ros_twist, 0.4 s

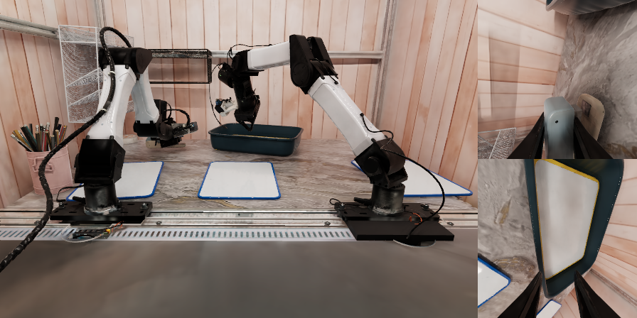R 479 -31 121, 53 -19 -82, 78 -26 57, 48. L 572 264 59, 94 -14 -30, -33 -22 -92, 36. Camera -591 5 314, 96 1 -29, 1 -100 0

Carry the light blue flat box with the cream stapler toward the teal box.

right_twist: {linear: {x: 0.000, y: 0.000, z: 0.000}, angular: {x: 0.00, y: 0.00, z: 0.00}}
right_gripper: {position: 0.048}
left_twist: {linear: {x: 0.013, y: -0.060, z: -0.029}, angular: {x: -0.01, y: 0.00, z: -0.37}}
left_gripper: {position: 0.031}
